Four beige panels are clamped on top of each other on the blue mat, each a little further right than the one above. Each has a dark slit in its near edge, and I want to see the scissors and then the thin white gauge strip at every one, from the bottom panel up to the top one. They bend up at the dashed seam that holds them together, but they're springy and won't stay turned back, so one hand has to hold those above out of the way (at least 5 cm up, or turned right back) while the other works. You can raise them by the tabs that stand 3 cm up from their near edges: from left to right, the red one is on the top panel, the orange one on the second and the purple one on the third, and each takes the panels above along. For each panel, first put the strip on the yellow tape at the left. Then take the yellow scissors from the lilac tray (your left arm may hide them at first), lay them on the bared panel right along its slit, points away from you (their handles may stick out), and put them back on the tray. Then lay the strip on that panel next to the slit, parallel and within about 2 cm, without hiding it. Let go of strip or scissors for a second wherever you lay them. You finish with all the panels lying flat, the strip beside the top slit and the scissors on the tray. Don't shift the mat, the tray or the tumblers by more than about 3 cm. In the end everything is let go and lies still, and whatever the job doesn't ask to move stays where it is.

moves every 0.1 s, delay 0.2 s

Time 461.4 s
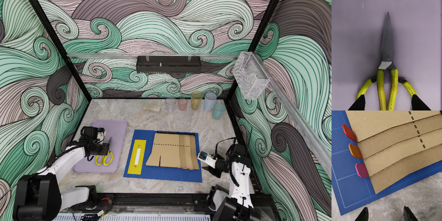C550 R550701323449578536541485590041 L405707346499592539600503497053

L503503502501503497500
L505503502501503497500
L506503502501502497500
L506502502501502497500
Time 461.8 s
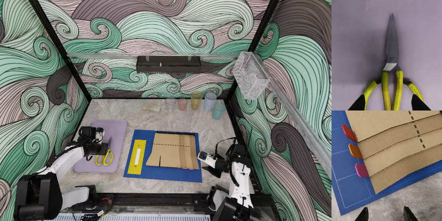C550 R550701323449578536541485590041 L404708347499592539600503497053

L506502502501502497500
L505502501501502498500
L504502500
L502501500
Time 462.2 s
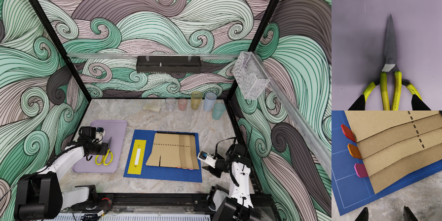C550 R550701323449578537541484590041 L404708347500592540600502496053

hold
hold
hold
hold
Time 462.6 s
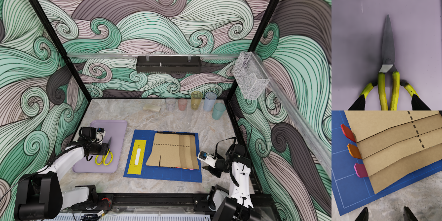C550 R551701323449578537541484590041 L405708347501592540600501495053

L501505505
L502511509
L502516512
L503516512
L502512511
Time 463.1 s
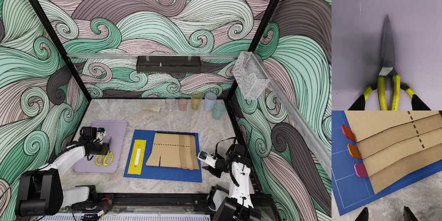C550 R550701323449578537541484590041 L405711348502592539600500495053

L501507510
L499505508
L499506505
L499508503
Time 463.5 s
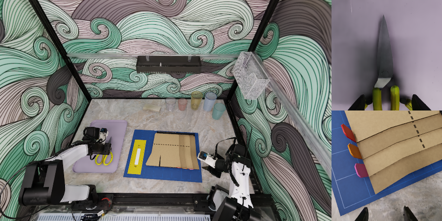C550 R550701323449578536541485590041 L406715351502592539600500493053

L499509502
L499508503
L499507503
L499504503
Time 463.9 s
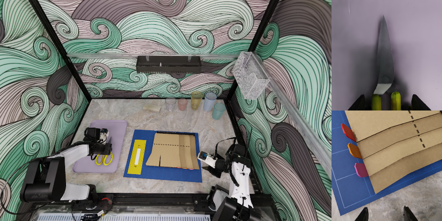C550 R551701323449578536541485590041 L406717351502592540600500493053

L499502502
hold
hold
hold
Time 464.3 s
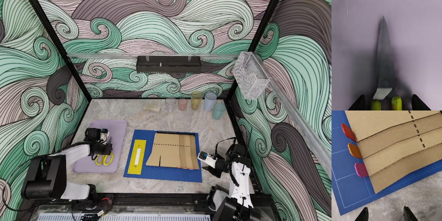C550 R551701323449578536541485590041 L406718352502591540600501493053

hold
hold
hold
hold
